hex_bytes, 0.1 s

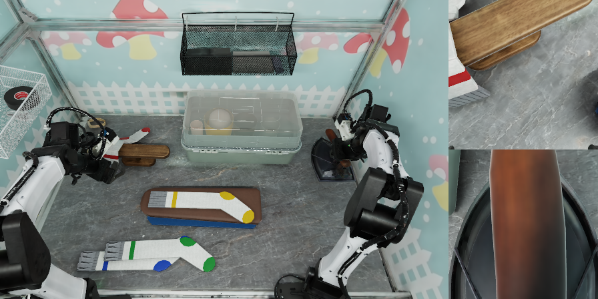R 393 720 538, -7 90 43, 100 5 7, 27. L -349 718 476, 26 84 48, 88 0 -48, 84. Camera 871, 1 79 61, 100 -2 0

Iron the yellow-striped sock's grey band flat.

87A8108887DD7FD843FFF81688180E78C7BA8C81C7
